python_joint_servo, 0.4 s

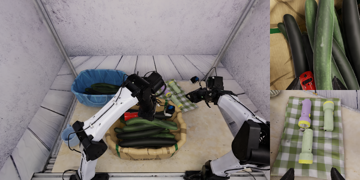R joints -9 93 71 -29 -23 -26, 435 -312 174, 65 27 -71, 40 -92 2, 48. L joints -50 114 133 -93 9 57, 238 -23 268, 5 -31 -95, -95 28 -14, 43. Camera -70 61 803, 66 -1 -75, -3 -100 -1
right.servo_j([-0.153, 1.615, 1.236, -0.515, -0.402, -0.448])
right.gripper.move(0.048)
left.servo_j([-0.873, 1.995, 2.321, -1.629, 0.155, 0.990])
left.gripper.move(0.043)

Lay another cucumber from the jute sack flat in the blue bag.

right.servo_j([-0.153, 1.621, 1.239, -0.513, -0.402, -0.446])
left.servo_j([-0.897, 2.000, 2.140, -1.519, 0.177, 0.969])
